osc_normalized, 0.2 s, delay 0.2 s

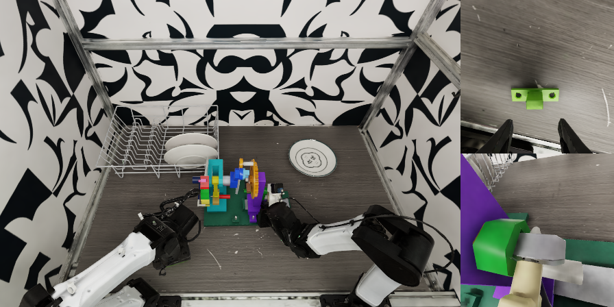R 312 -57 60, 81 29 -51, 20 -95 -22, 0. L 133 231 67, 13 3 -99, 30 -96 1, 46. Camera -125 73 887, 63 -2 -78, -1 -100 1

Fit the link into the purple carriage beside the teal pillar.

[-0.001, 0.005, 0.000, 0.000, 0.000, 0.000, 1.00, 0.000, 0.000, 0.000, 0.000, 0.000, 0.000, -0.04]
